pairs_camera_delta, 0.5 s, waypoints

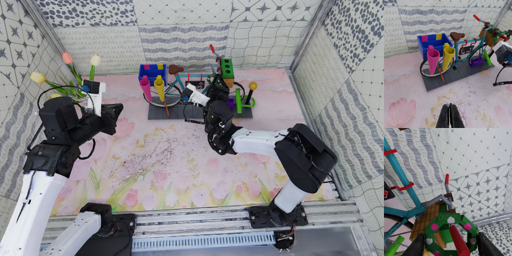R 83 -161 782, 8 -89 46, 25 -43 -87, 56. L -223 -61 666, 43 -50 75, 90 25 -35, 0. Camera 858, -1 -51 -86

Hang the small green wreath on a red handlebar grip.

R: position x=+0 y=+4 z=+4 rotation rx=-0.4 ry=-0.2 rz=-0.4 grip=-41
